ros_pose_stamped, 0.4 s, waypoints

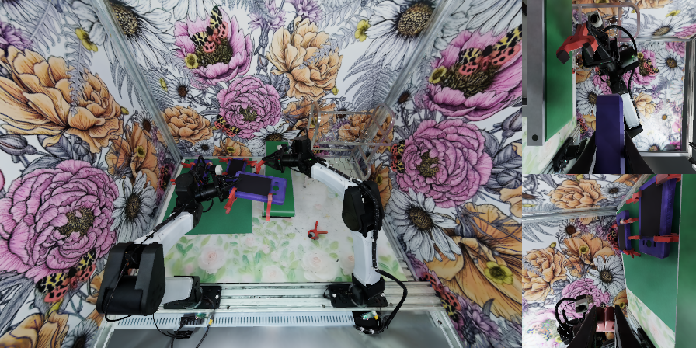R 499 31 228, 26 93 -27, -15 -24 -96, 18. L 339 139 275, 39 -92 0, -1 0 100, 22. Camera -65 58 796, 65 -1 -76, -1 -100 0
right_pose: {position: {x: 0.4991, y: 0.0307, z: 0.2280}, orientation: {x: -0.785, y: 0.139, z: -0.057, w: 0.600}}
right_gripper: {position: 0.0183}
left_pose: {position: {x: 0.3394, y: 0.1387, z: 0.2750}, orientation: {x: 0.694, y: 0.137, z: 0.142, w: 0.693}}
left_gripper: {position: 0.0219}

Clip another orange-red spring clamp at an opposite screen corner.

right_pose: {position: {x: 0.4931, y: 0.0617, z: 0.2730}, orientation: {x: -0.719, y: 0.028, z: -0.023, w: 0.694}}
right_gripper: {position: 0.0000}
left_gripper: {position: 0.0000}
